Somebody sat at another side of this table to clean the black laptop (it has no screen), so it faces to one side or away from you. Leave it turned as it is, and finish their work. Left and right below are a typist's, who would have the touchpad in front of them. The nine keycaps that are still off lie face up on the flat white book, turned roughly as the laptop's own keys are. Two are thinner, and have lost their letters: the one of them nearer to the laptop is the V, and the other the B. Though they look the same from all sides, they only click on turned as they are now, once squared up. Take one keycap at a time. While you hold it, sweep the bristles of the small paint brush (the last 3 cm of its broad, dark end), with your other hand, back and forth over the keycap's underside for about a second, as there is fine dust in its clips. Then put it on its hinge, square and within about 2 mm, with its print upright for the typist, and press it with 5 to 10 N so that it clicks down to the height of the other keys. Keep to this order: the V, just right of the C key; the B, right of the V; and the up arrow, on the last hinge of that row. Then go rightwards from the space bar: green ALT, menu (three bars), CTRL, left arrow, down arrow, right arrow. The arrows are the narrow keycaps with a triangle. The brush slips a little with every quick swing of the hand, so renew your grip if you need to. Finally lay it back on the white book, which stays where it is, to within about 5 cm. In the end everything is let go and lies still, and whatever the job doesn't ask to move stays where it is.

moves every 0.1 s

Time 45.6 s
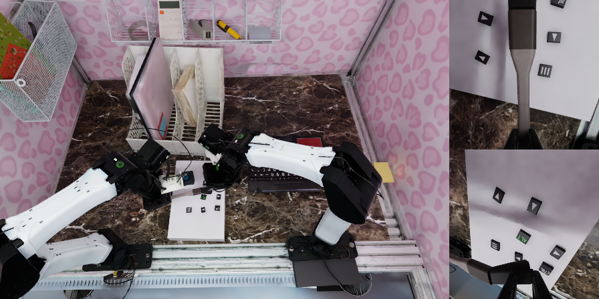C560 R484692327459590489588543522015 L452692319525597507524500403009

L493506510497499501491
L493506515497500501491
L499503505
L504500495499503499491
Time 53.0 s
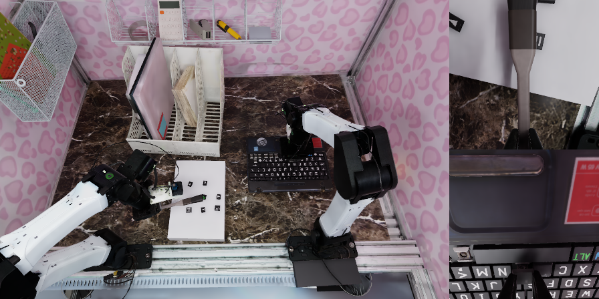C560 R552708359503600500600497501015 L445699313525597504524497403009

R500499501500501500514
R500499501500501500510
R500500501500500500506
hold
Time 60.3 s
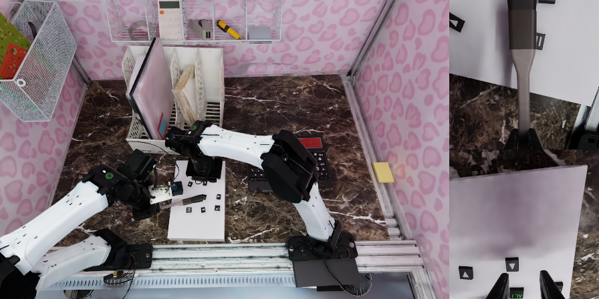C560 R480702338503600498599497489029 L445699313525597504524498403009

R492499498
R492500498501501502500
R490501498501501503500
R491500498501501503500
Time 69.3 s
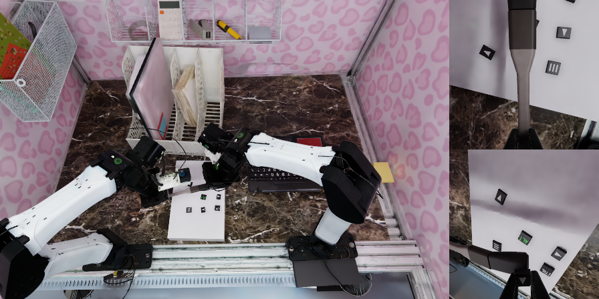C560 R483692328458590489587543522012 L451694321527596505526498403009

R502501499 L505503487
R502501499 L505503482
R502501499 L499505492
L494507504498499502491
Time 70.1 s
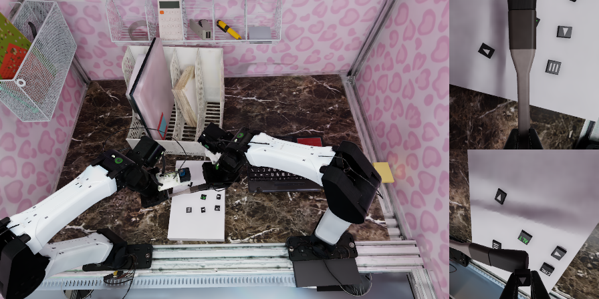C560 R483692328458590488587543522012 L450694320526596504527497404009

R502501500 L505501488
R502501500 L505502483
R500501501 L501504492
L494507504
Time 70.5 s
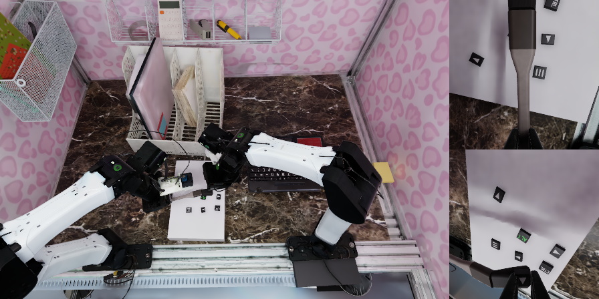C560 R484692327459590488588543522012 L453693317528596506524499403009

L491508514498499502491
L492507518
L498504508
L503501497
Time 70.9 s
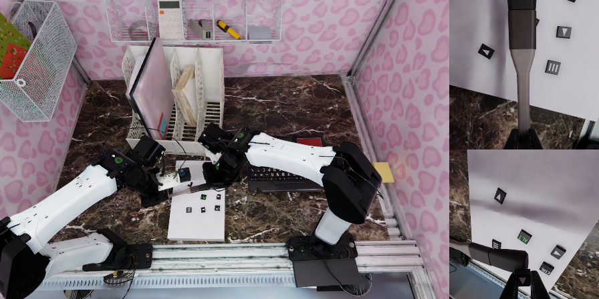C560 R483692328459590488588543522012 L451694320527596504526497404009

L505502487
L505502483
R508500506500501498500 L496507484
R516498511501503495500 L485513488
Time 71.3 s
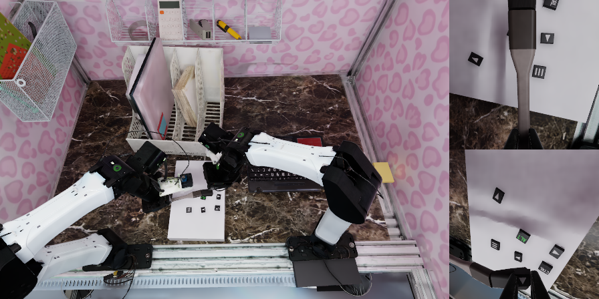C560 R484692328459591488588542521012 L452693317529596506523499403009

R527500519501504491500 L473515492498498503491
R534500523502504488500 L466515493498499503491
R533499523502503489500 L466514492498501503491
R534502523502502488500 L466514490497503503491
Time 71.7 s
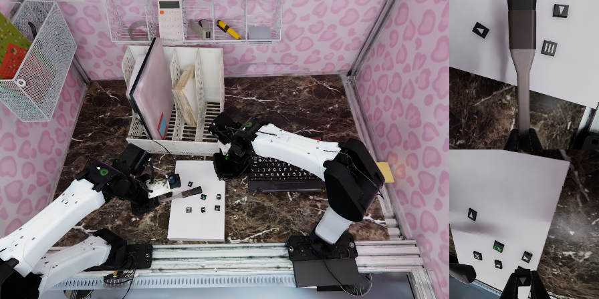C560 R493692336466594493593535514012 L443695317528596508528500404009

R536506523501502486500 L465513488497505503491
R533508522501502487500 L468512488497505503491
R534512523500502486500 L471511487496506502491
R535516523499502485500 L474511487496507502491
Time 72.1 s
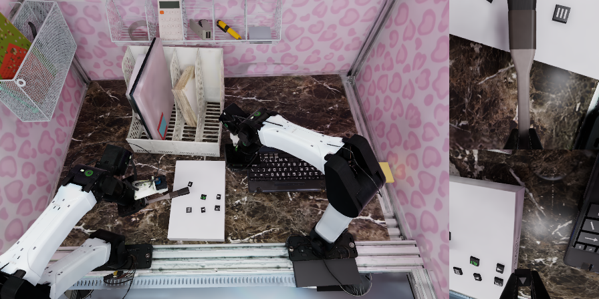C560 R503693344475597497596525509012 L434696317527596509529501404009

R533515522499501485500 L477511487495506501491
R533517523500502485500 L483510487496506501491
R532518523500502485500 L488509486495506500491
R531519521499502486500 L491508487496506500491
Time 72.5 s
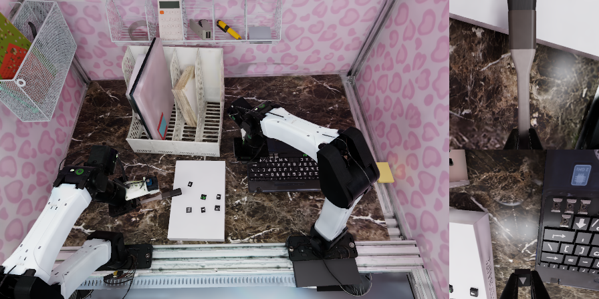C560 R512697353487599500599513504012 L428696316526596509528502404009

R527520519499502487500 L494508488495504500491
R522518514499501488500 L498508488495504500491
R518517511499500490500 L500508489495503500491
R514515510499500491500 L499508489495502500491
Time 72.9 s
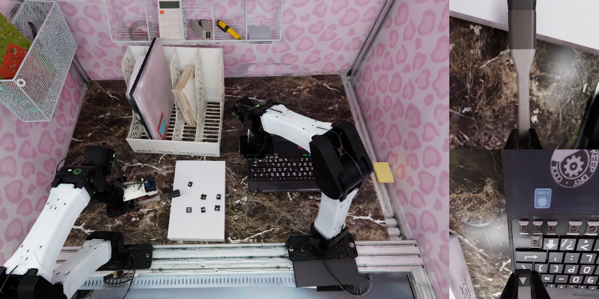C560 R519702357496600501600504501012 L427697316526596509525502403009

R510514508500500493500 L499508490495501500491
R507514506499499494500 L499508490495501500491
R505514504499499494500 L500507491496501500491
R506514502498500494500 L500504494497500500491
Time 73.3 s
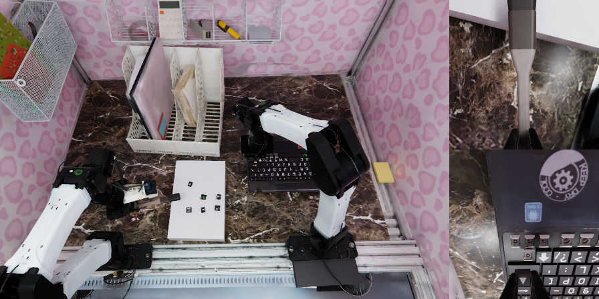C560 R520704359499600502600501500012 L427698314526596506524500403009

R505514500498500495500 L500502497
R504513499498499496500
R504514498497499496500
R505515496496499496500
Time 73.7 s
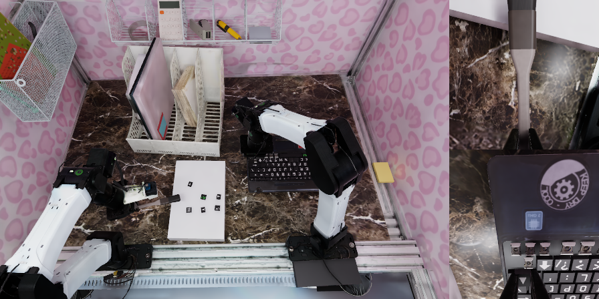C560 R520706361500600504600500500012 L427698313526596505524498403009

R506515494496499496500
R506513494496499496500
R506511494496499496500
R506510494496499496500
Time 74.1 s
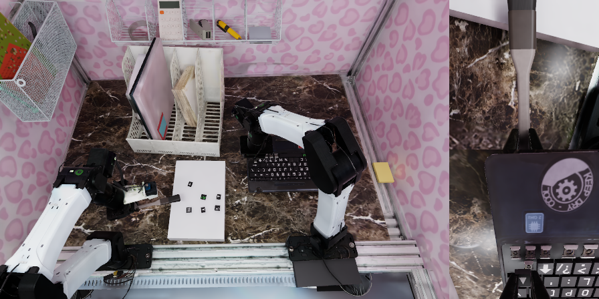C560 R520707361500600504600500500012 L427698313526596505524498403009

R506510494496499496500
R506510494496499496500
R505508494496499496500
R505506495497500497500
R503502496
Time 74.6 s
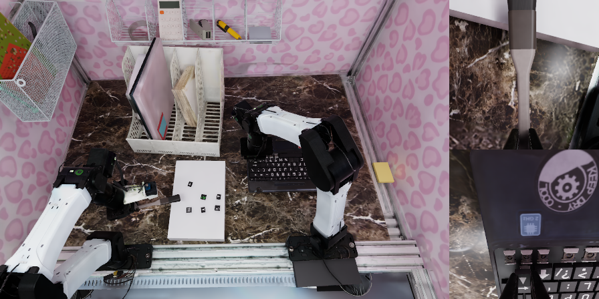C560 R521709360503600501600497500012 L427698313526596505524498403009

R502500497
R501500498
hold
hold
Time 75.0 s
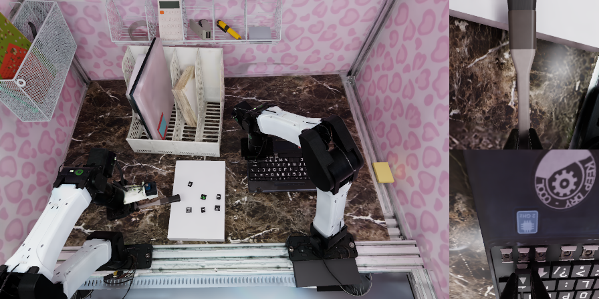C560 R521709359503600500600497500012 L427698313526596505524498403009

hold
R500500500500500500514
R500500500500500500509
R500500500500500500505
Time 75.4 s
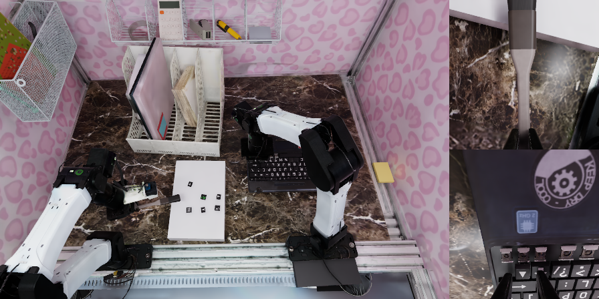C560 R521709359504600500600496500022 L427698313526596505524498403009

hold
hold
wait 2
R499490500
R499481501
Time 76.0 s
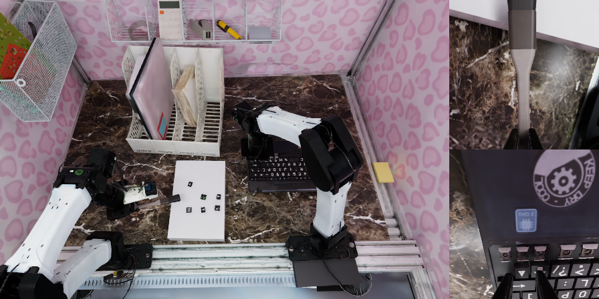C560 R522709359504600500600496500022 L427698313526596505524498403009

R498480502501500501478
R496480505502500502478
R497485504502500502493
R497486504503500502500
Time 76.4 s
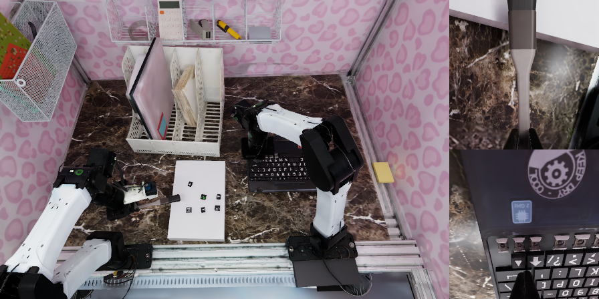C560 R522707358505600497600495501000 L427698313526596505524498403009

R496495506503500502500
R495503506504500503500
R495507507504500503500
R496511506503500502500
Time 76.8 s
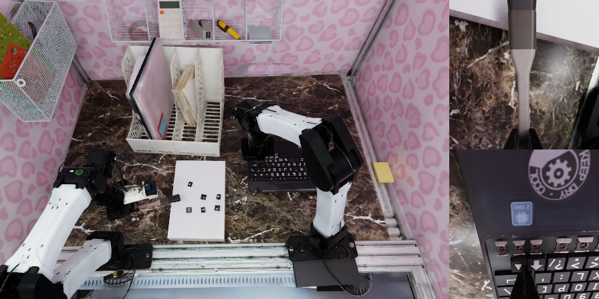C560 R522709358505600498600495500000 L427698313526596505524498403009

R496509506503500502500
R496509506503500502500
R496515505
R497521504
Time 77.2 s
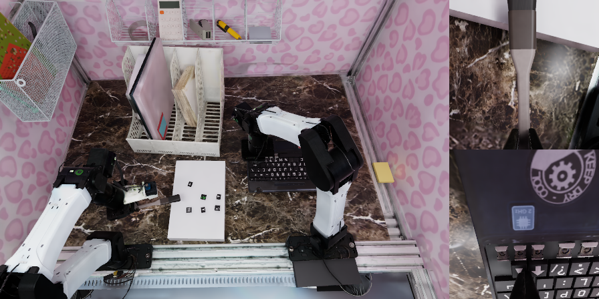C560 R522710358505600499600495500000 L427698313526596505524498403009

R497526504
R498525504
R497525504
R497514503
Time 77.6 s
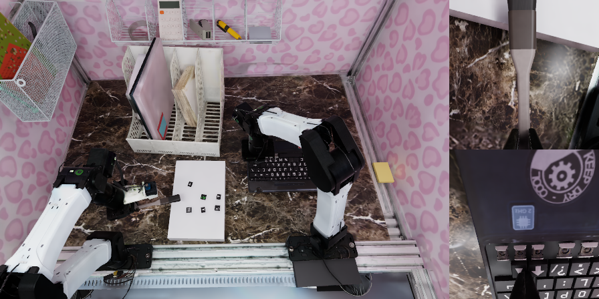C560 R522709358504600500600496500000 L427698313526596505524498403009

R497504503
R497504504
R498505504
R497505505
R497505505
R496505505
R496505505
R496505505
R497505505
R497505505
R497505505
R496505505
R496505505
R496505505
R497492505
R497480505
R490468500501502501534
R483459495501503502534
R474462485501504502522
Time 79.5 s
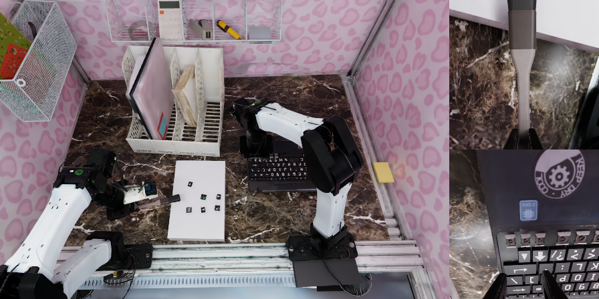C560 R520704358505600499600495500033 L427698313526596505524498403009

R468466476501505502500
R465469472501506503500
R463474472502508503500
R462476474502509504500
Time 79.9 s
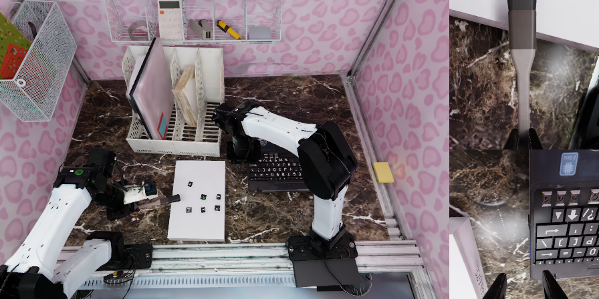C560 R509699349506600498600494499033 L427698313526596505524498403009

R461479474502509505500
R461483474502509505500
R460488473501510504500
R460491473500510504500
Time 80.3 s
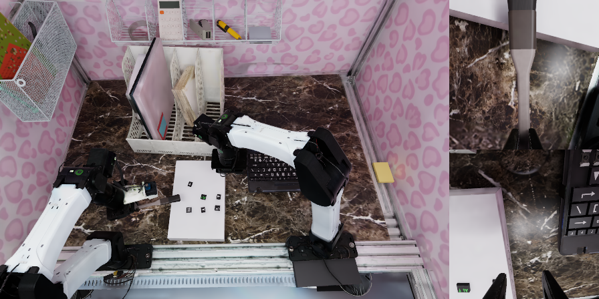C560 R498695340504600500600496494033 L427698313526596505524498403009

R459497473500510504500
R460501472499510503500
R463503474499509503500
R470500482499508503500
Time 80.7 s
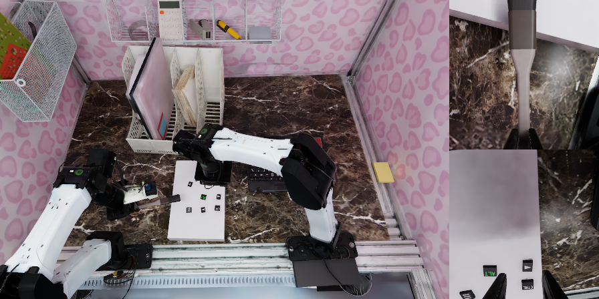C560 R487697332505600500599495490033 L427698313526596505524498403009

R475501486500507504500
R477502489500507504500
R477504488500506504500
R477504489500505504500
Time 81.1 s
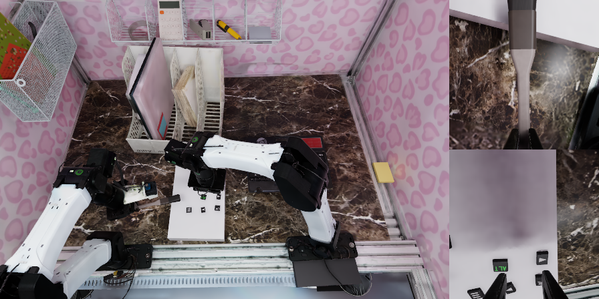C560 R483700328505600499599495485033 L427698313526596505524498403009

R479502492500504504500
R481499495500503505500
R483499496500503505500
R485501496500503505500
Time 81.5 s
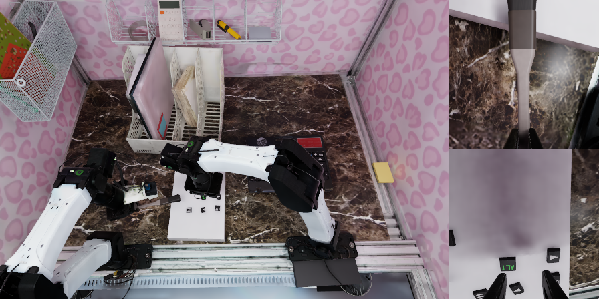C560 R481701326504600500598496483033 L427698313526596505524498403009

R485503496500502504500
R486506496500502504500
R488505496499502503500
R490503496499502503500
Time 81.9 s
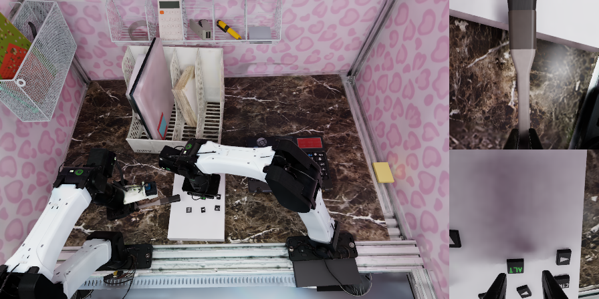C560 R479703326503600500598497482033 L427698313526596505524498403009

R492501496499501503500
R493500496
R493500496
R494500496
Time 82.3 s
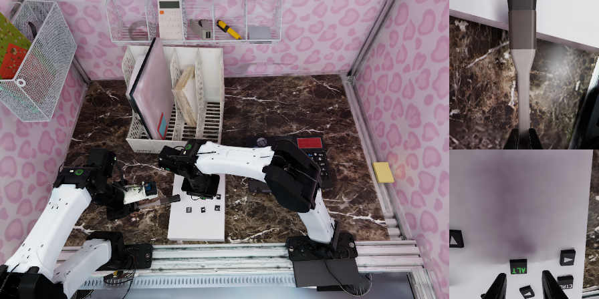C560 R478703326502600500598498482033 L427698313526596505524498403009

R495500496
R497500498
hold
hold
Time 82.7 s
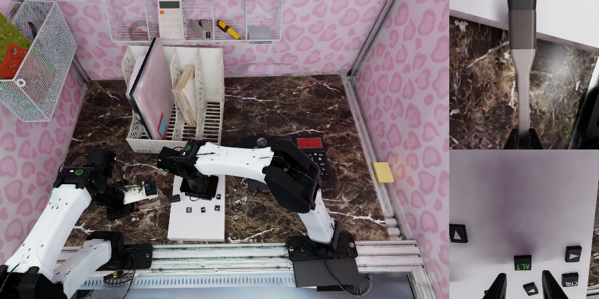C560 R477703325501600499598499481033 L427698313526596505524498403009

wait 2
R501504500
R501507500
R501509500
R499509500
R499509501500501500500
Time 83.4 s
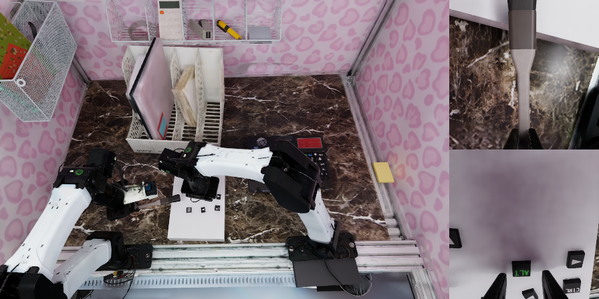C560 R477705325501600499598499481033 L427698313526596505524498403009

R499510501
R499510500
R499507500
R499504500
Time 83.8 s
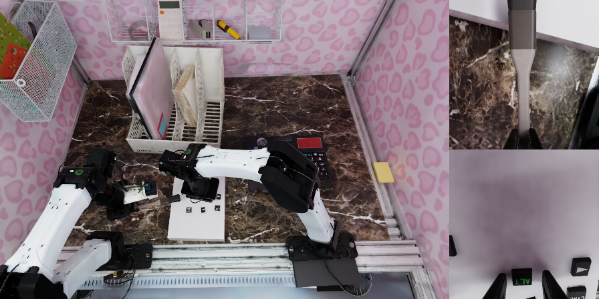C560 R477707325501600499598499481033 L427698313526596505524498403009

R499503500
R499503500
R500503500
R499503500
R500503500
R499503500
R499503500
R500503500
R500503500
R500503500
R501503500
R501503500500500499477
R501503500500500499477
R501503500500500499487
